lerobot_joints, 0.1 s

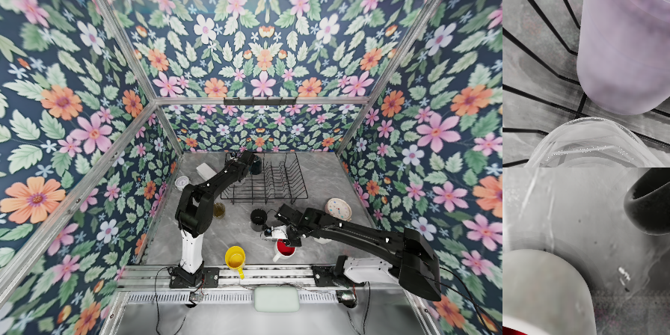R joints 55 80 50 -51 -5 -34, 139 -88 66, 3 19 -98, 100 -1 3, 20. L joints -27 117 96 -42 -25 -43, 472 140 109, 55 19 -81, 34 -94 1, 70. Camera -48 64 801, 63 0 -77, -1 -100 0
{"right_j1.pos": 54.5, "right_j2.pos": 79.6, "right_j3.pos": 50.2, "right_j4.pos": -51.0, "right_j5.pos": -5.2, "right_j6.pos": -33.9, "right_grip.pos": 21, "left_j1.pos": -27.3, "left_j2.pos": 117.1, "left_j3.pos": 95.9, "left_j4.pos": -42.1, "left_j5.pos": -24.8, "left_j6.pos": -42.7, "left_grip.pos": 73}

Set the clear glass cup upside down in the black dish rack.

{"right_j1.pos": 54.7, "right_j2.pos": 80.5, "right_j3.pos": 50.1, "right_j4.pos": -50.0, "right_j5.pos": -5.1, "right_j6.pos": -33.2, "right_grip.pos": 17, "left_j1.pos": -27.2, "left_j2.pos": 118.5, "left_j3.pos": 93.7, "left_j4.pos": -39.3, "left_j5.pos": -24.8, "left_j6.pos": -43.2, "left_grip.pos": 37}
